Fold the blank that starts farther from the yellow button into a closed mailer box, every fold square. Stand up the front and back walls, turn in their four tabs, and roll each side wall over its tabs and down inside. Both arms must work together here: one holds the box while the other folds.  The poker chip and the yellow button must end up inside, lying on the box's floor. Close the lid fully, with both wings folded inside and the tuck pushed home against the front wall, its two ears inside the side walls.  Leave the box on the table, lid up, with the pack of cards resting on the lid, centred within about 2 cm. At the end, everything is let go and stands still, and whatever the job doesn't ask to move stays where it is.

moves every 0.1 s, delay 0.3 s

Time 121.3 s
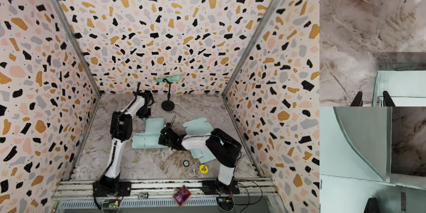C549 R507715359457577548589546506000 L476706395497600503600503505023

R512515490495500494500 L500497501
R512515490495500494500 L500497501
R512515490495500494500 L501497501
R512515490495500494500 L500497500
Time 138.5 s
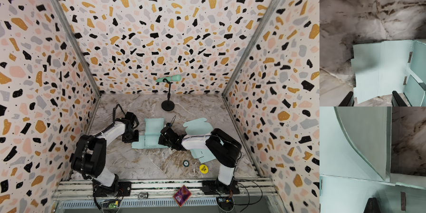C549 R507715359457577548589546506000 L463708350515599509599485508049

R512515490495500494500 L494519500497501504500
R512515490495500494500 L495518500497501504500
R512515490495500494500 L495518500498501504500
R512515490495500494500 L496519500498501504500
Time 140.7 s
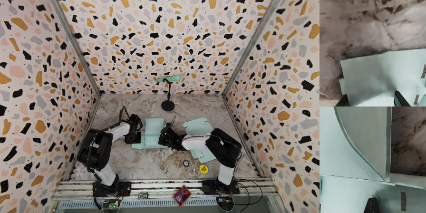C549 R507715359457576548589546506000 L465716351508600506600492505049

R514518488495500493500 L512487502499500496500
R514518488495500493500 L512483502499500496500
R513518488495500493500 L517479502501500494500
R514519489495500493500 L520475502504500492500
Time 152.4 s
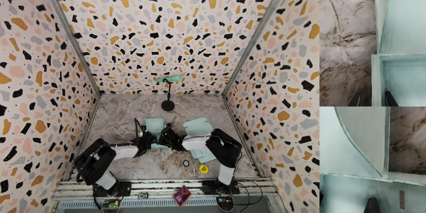C549 R507715359457576548588546506000 L478714355494577564600505504029

R512517490495500494500 L501495504502499500487
R512518490495500493500 L500497503501499500493
R512518490495499493500 L497498502
R512518490495499493500 L498499501
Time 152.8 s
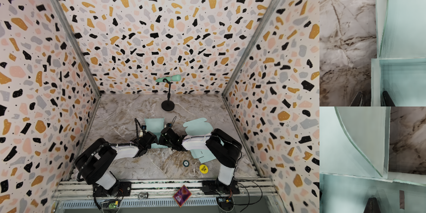C549 R507715359457576548588546506000 L479714356494575566600505504017

R512517490495500494500 L498499501
R512517490495500494500 L498499501500499500489
R512518490495500493500 L498500500500499500489
R513518490495500493500 L497501499
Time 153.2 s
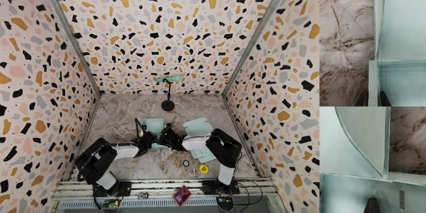C549 R507715359457576548588546506000 L479713357493575566600505504017

R512517491495500494500 L498501498
R512517491495500494500 L498501498
R512517491495500494500 L498501498
R512517491495500494500 L498501498499500500506
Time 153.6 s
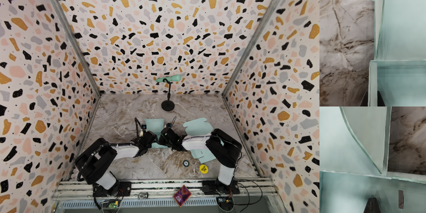C549 R507715359457576548588547506000 L479713357493574567600505505006

R512517491495500494500 L498501498
R512517491495500494500 L498501498
R512517491495500494500 L498501499
R512517491495500494500 L498501498
R512517491495499494500 L499501499
R512517491495500493500 L498501498
R512517491495500494500 L498501498
R512517491495500494500 L499501499
R512517491495500493500 L499501499
R512517491495500493500 L499501498
R512517491495500493500 L499501499
R512517491495500494500 L499501499
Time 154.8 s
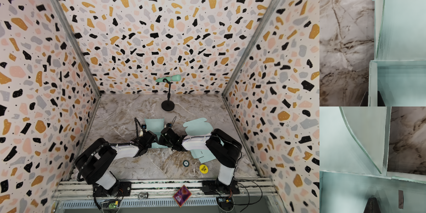C549 R507715359456576549588547506000 L478713357494575566600504505006

R512517491495500493500 L499501499
R512517491495499493500 L499501499
R512517491495500493500 L499501499
R512517491495500493500
R512517491495500493500
R512516491495500494500 L499501499
R512517491495500493500
R512517491495500493500
R512517491495500493500
R512517491495500494500
R512517491495500493500
R512517491495500493500
R505497495495500494500
R499478499495500493500
R503462499493498495500
R507447501492497499500
R504446503498491503500
R495445511505485507500 L502501500
R488449514510480509500 L503501500
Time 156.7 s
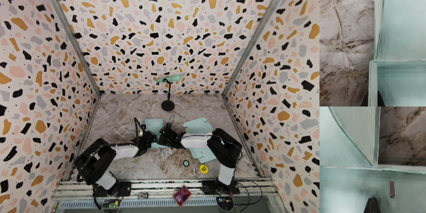C549 R512715354467587537594535502000 L478713357493575566600505506006

R484453515513477509500 L503501500
R483451517514475510500 L503501500
R482449519516475511500 L503501500
R482448520516475512500 L503501500
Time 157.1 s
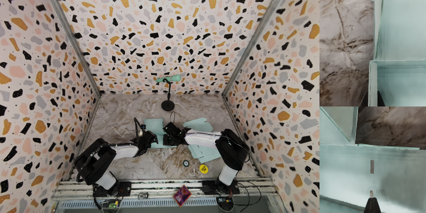C549 R517712351467591525594530515000 L477713357492575566600505506006

R481448520517474512500 L503501500
R481448521517474512500 L503501500
R481448521517474512500 L502500500
R479450519519474513500 L502501500
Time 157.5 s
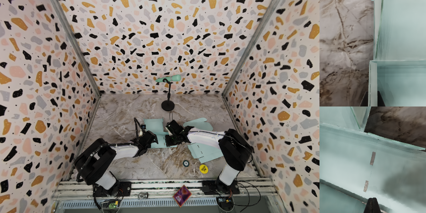C549 R520710350464592518590528533000 L477713357492575566600505506006

R478454516520473514500
R477457513521473515540
R477461511522473516540
R479464510521474515525
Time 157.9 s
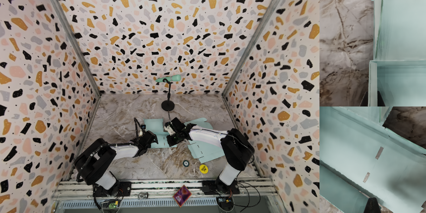C549 R520708349461591511579527554000 L477713357492575566600505506006

R479465511522474516500
R477464513522474516500
R478464512523474517500
R477464512523474517500
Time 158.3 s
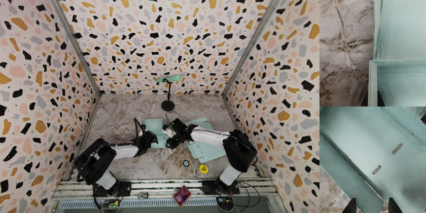C549 R520708344456590505561526575039 L477713357492575566600505506006

R477465512523474517500
R477465513522474517500
R477465512522474517500
R478466512521475517500
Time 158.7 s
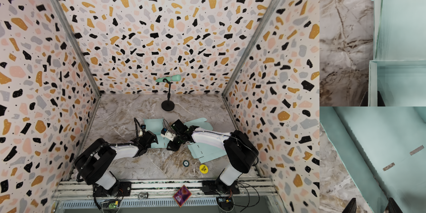C549 R520709341453588500542522588039 L477713357492575566600505506006

R479467511521477516500
R479467512519480516500
R480468512518481515500
R480468511518481515500
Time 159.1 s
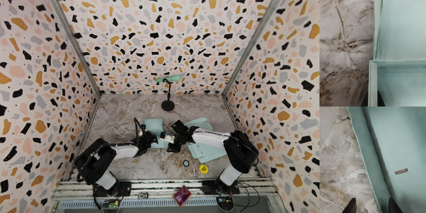C549 R520709338450587495520517596039 L477713357492575566600505506006

R481469511517482515500
R481469513515487515500
R481470514513492514500
R482470516511495513500
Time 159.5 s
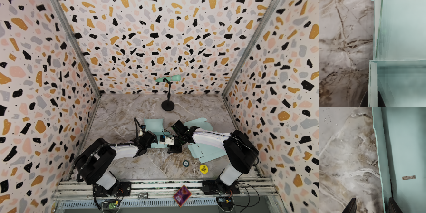C549 R519709336449586492503511599039 L477713357492575566600505506006

R482470517511497513500
R481470517510498513500
R481469518510498514500
R481471518510499513500
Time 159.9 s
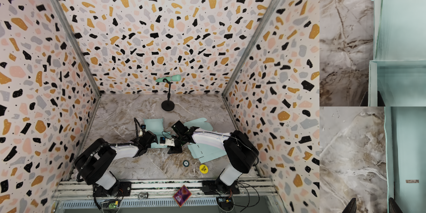C549 R520709336449586490497510599039 L477713357492575566600505506006

R484476517509499511500
R487483514507500507500
R491490510505500504500
R495495506503500502500
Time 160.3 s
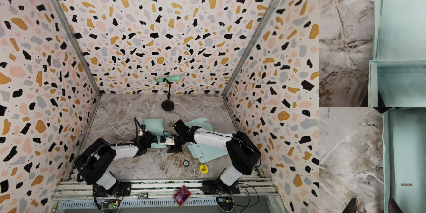C549 R517704337443582493495505600039 L477713357492575566600505506006

R498499502
hold
hold
hold
